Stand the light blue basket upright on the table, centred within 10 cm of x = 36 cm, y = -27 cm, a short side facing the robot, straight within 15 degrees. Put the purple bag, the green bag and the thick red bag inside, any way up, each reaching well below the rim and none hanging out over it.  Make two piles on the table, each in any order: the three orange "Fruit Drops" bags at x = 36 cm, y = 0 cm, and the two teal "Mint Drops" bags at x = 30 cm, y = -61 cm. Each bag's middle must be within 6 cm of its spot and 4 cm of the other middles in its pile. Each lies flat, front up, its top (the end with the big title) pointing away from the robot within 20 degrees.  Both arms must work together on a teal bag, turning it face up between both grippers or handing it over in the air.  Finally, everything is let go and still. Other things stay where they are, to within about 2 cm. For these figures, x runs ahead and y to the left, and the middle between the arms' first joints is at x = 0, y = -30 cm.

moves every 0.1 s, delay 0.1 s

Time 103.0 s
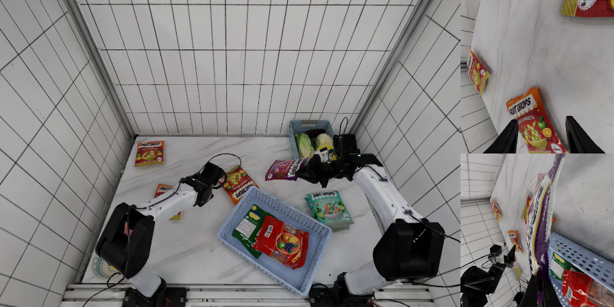C550 R560671368436568537557574463007 L467701371474576559554562444046

R489436476506497507494 L520485514511521495500
R487437475506497507494 L521484514512521495500
R486438472506497508494 L521484514512521494500
R486440470506497508494 L519484514512521494500
R486442467506497508494 L518483515512520494500
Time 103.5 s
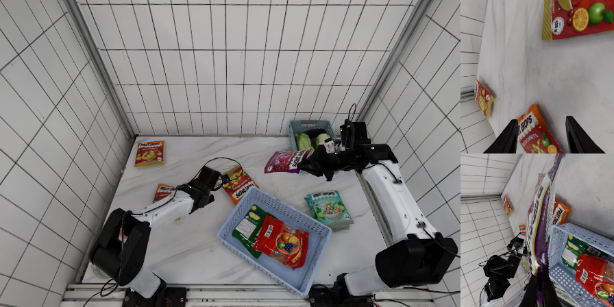C550 R556653362434565538554576465007 L472702372490574567540565435046

R484444464506497509494 L519483515512520494500
R482447460507497509494 L520483514513521494500
R482450459507497509494 L520483513513521494500
R480459456507497509494 L520482513513522494500
R480468454508498510494 L520481513513522494500
